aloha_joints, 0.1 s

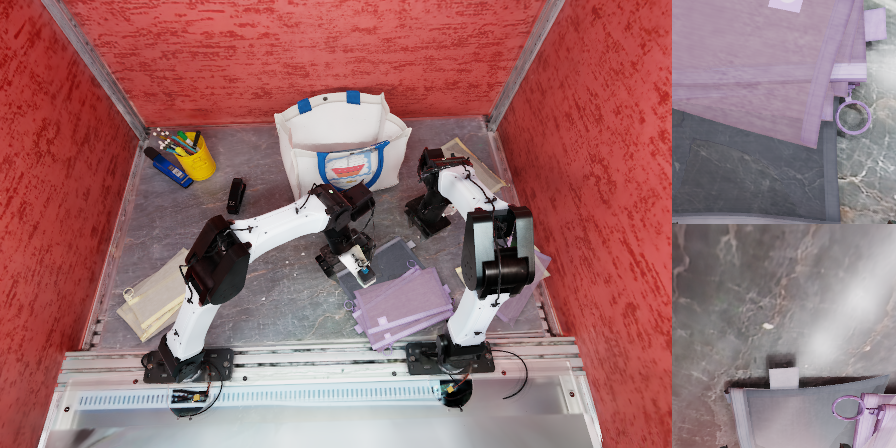R joints 4 104 73 -63 -9 63, 307 -262 75, -8 12 -99, -86 -51 0, 47. L joints -53 126 105 -66 24 97, 206 -86 83, -31 -27 -91, -51 85 -8, 91. Camera -115 -40 934, 47 -1 -88, -3 -100 -1
[-0.928, 2.207, 1.826, -1.146, 0.425, 1.687, 0.96, 0.072, 1.809, 1.278, -1.103, -0.154, 1.101, 0.49]

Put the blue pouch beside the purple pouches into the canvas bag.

[-0.928, 2.252, 1.684, -0.934, 0.421, 1.687, 0.96, 0.085, 1.885, 1.146, -0.879, -0.154, 1.114, 0.49]
